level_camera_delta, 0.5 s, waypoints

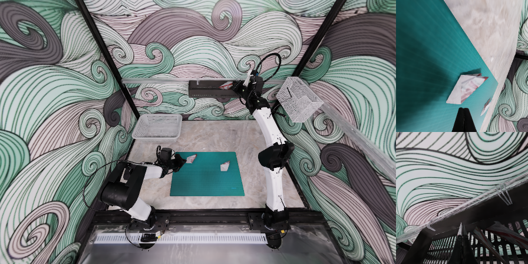R 223 381 715, -29 6 96, 74 64 18, 1. L -86 760 387, 60 63 49, 48 -78 41, 0. Camera 800, 0 76 65, 100 0 0

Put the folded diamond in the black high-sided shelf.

R500508504501500492499 L500500499499501500500
